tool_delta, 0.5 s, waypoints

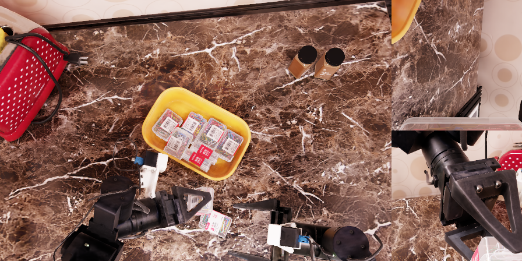R 73 730 -24, -99 1 14, 14 2 99, 76. L -5 776 31, 87 42 26, 42 -90 8, 68. Camera 951, -1 98 22, 100 1 0

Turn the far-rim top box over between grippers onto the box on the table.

R500500500500500500501 L472536472461495498489
